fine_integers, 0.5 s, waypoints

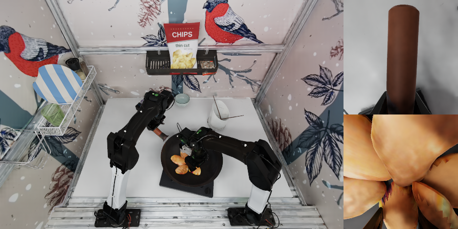R 210 -60 72, -14 4 -99, 61 -78 -12, 43. L 390 162 182, 19 29 -94, 80 -60 -2, 31. Camera -119 51 884, 64 0 -77, -1 -100 -1
21037,-6029,7249,-28785,-10019,1813,4342,39035,16200,18226,-26240,-13075,-4522,3125

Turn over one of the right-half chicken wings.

21030,-6325,7144,-28900,-10172,1965,3373,39030,16197,18223,-26241,-13073,-4522,2454
